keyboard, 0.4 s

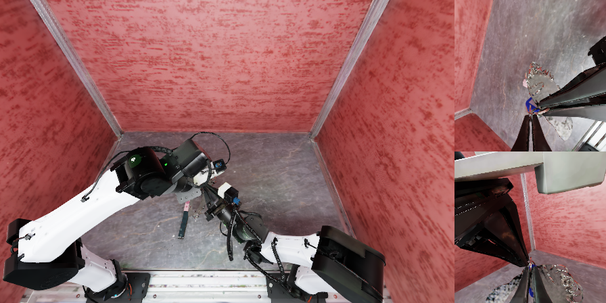R -66 517 285, -66 -31 69, 69 14 72, 2. L -95 501 293, 16 86 49, 39 40 -83, 2. Camera 798, 1 77 64, 100 -1 0

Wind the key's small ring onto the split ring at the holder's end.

R> x2 L> a3 r1 s2 x2
